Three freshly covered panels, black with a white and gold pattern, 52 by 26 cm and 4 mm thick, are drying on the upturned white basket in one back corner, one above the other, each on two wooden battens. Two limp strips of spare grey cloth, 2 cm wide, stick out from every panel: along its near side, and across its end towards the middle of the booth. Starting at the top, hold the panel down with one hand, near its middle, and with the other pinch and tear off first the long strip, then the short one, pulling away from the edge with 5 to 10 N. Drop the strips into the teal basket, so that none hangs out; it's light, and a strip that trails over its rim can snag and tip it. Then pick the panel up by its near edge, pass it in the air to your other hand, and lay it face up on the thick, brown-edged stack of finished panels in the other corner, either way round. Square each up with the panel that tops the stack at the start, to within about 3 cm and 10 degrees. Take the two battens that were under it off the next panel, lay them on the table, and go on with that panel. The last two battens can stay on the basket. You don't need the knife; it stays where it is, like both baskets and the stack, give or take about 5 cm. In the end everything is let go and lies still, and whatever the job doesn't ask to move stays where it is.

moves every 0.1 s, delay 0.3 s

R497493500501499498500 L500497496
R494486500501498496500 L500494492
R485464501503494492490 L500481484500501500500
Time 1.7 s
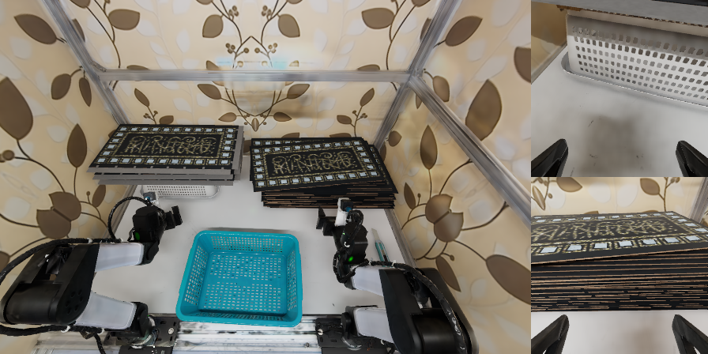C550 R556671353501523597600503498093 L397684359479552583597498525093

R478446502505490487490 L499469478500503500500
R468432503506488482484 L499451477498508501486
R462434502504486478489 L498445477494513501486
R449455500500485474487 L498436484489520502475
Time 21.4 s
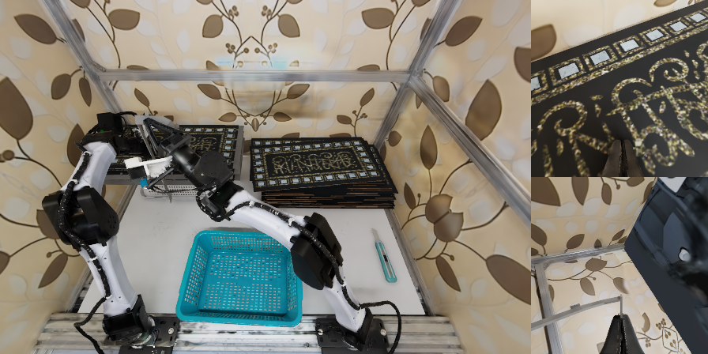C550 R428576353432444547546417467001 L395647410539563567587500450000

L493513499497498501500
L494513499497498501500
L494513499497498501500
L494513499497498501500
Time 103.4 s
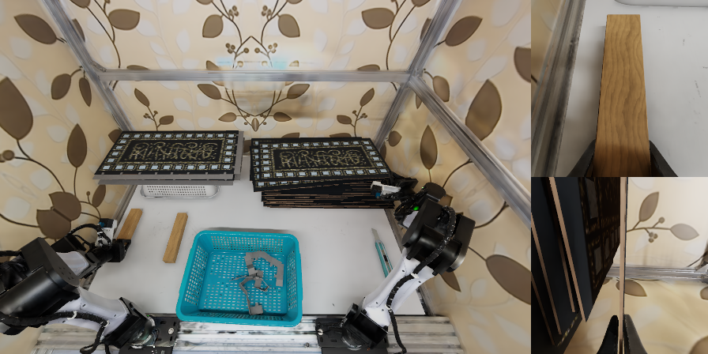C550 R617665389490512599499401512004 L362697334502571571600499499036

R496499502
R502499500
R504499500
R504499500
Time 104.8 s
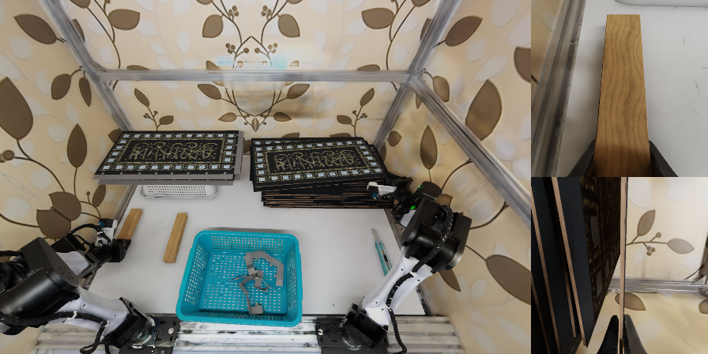C550 R612665390483511598500401512005 L362697334502571571600499499036

R505494500495505494505
R505493500492505493508
R505493500486505492511
R505494499481505491507
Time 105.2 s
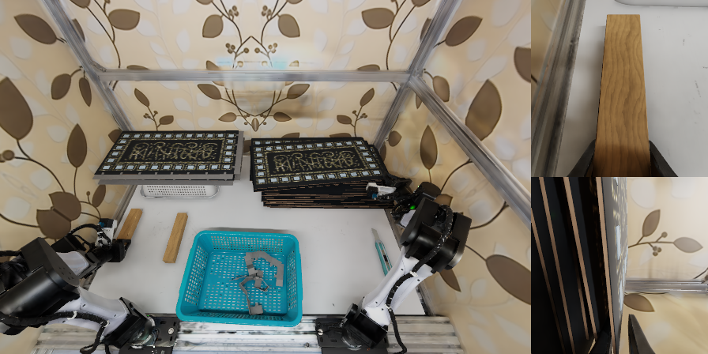C550 R612667390482514597504401515013 L362697334502571571600499499036

R506494498478505490510
R506494497476505489507
R506495496475505488509
R506495494474505488506
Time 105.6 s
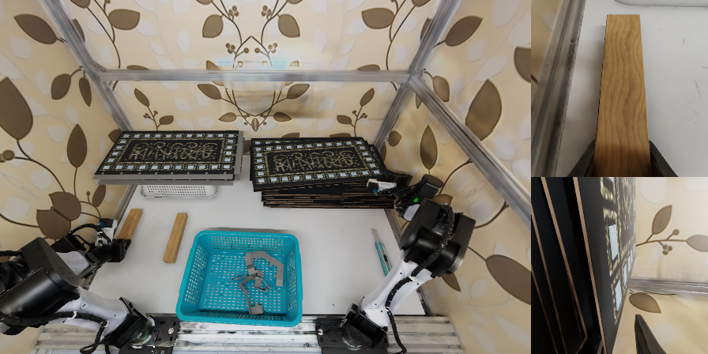C550 R612666390484528595504404529026 L362697334502571571600499499036

R506495492474505488510
R507495490474504488507
R509495489479503489505
R512496488485502489500
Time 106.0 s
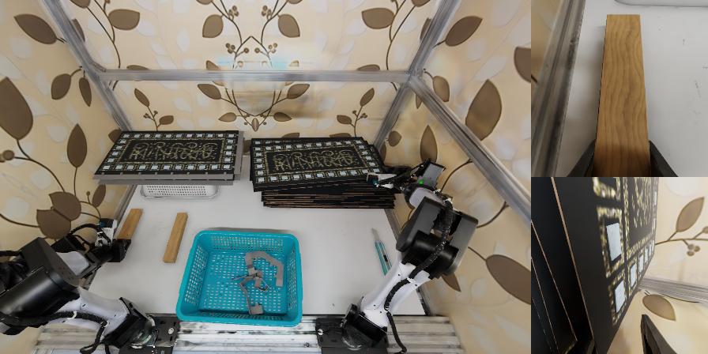C550 R611665392487550586503414551037 L362697334502571571600499499036

R513495477492502489500
R514494467497501488500
R514494462498501489500
R514493462499501490500
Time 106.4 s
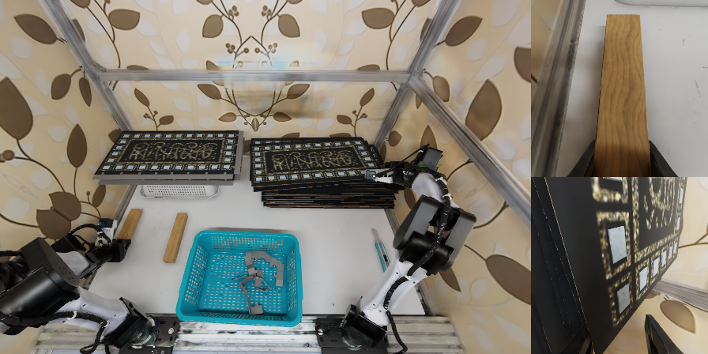C550 R609665390488567573504426568042 L362697334502571571600499499036

R519473479505501486500
R519455487510501484500
R509441483510500484500
R500430478511500483500
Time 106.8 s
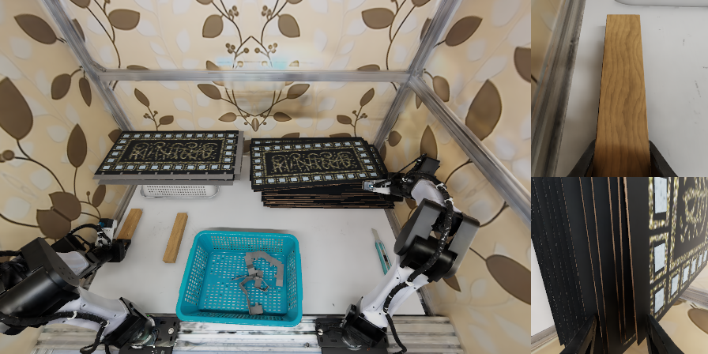C550 R605672379485574566506435575043 L362697334502571571600499499036

R482426476514498484500
R469429477516497485500
R448446486518495487500
R438459495521494489500
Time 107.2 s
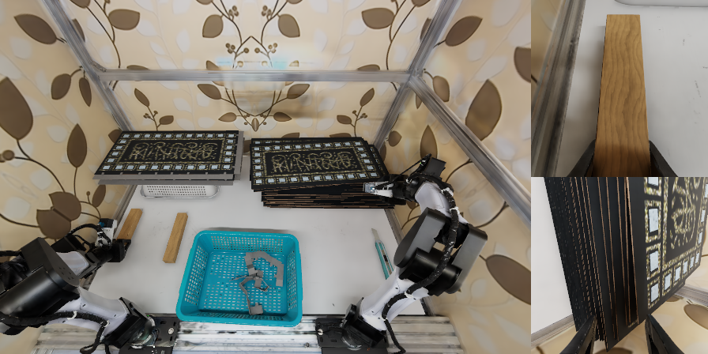C550 R601664371485574565506435576043 L362697334502571571600499499036

R434466502523494489495
R437462509527496489495
R440456514531497490495
R440453516533499491500
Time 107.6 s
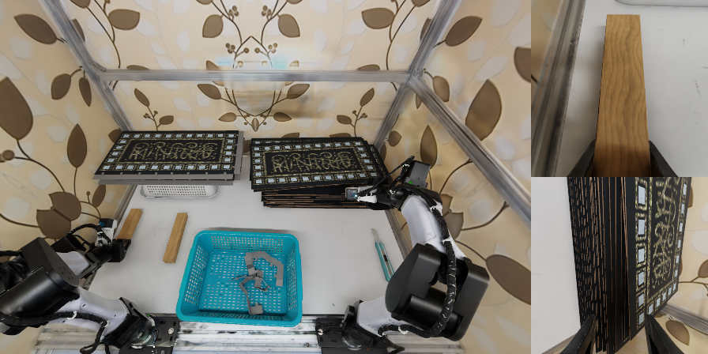C550 R576657362478571567500431573042 L362697334502571571600499499036

R440451518535500493500
R438449519536500495500
R445447521536502497495
R451444522535504499495
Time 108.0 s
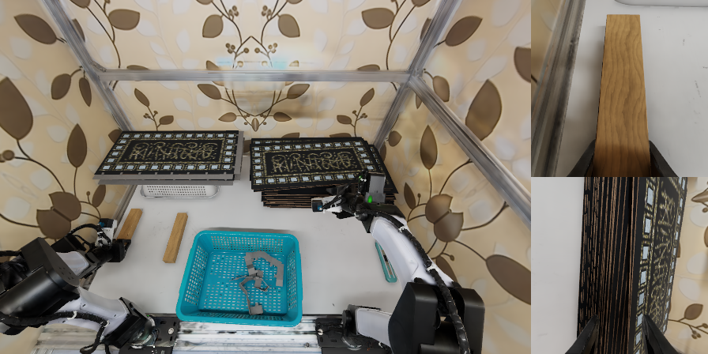C550 R546659358468565569491425566037 L362697334502571571600499499036

R470442525533506500500
R484445525530508501500
R502451525526509501500
R510454523523509500500
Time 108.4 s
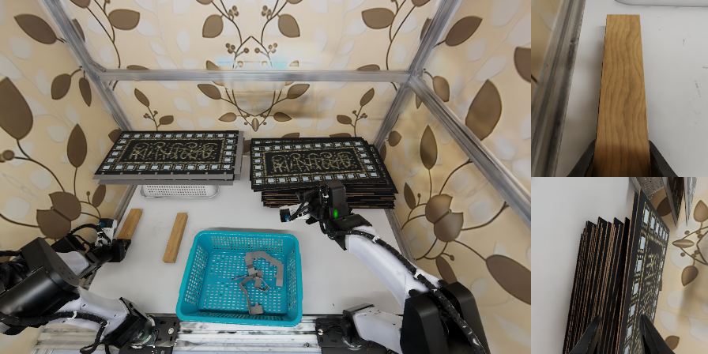C550 R521659356461556573484418554033 L362697334502571571600499499036

R512454521522507500500
R511455519521506500500
R511456518520506500500
R511457518520506499500
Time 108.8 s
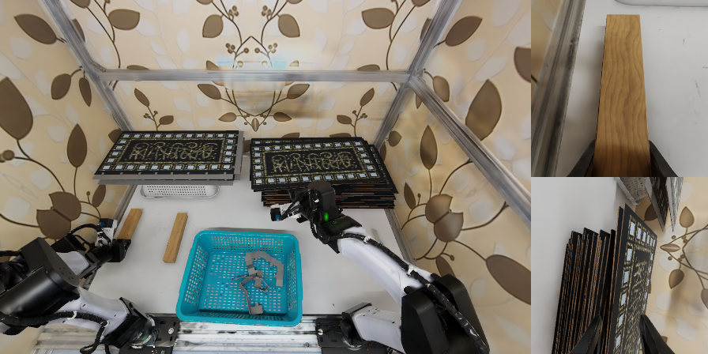C550 R517657358462551577486414549033 L362697334502571571600499499036

R509459516519505500500
R507462513517503500500
R504467510514502501500
R501476508510501502500
